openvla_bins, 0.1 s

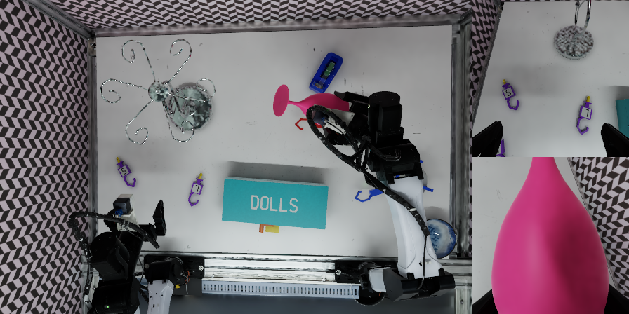R 241 -116 848, -38 -47 79, 28 -88 -39, 80. L -244 125 884, 6 -72 69, 100 -1 -10, 93. Camera 1071, -10 2 -99

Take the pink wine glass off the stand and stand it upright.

148 123 121 130 159 137 208 128 128 128 128 128 128 255
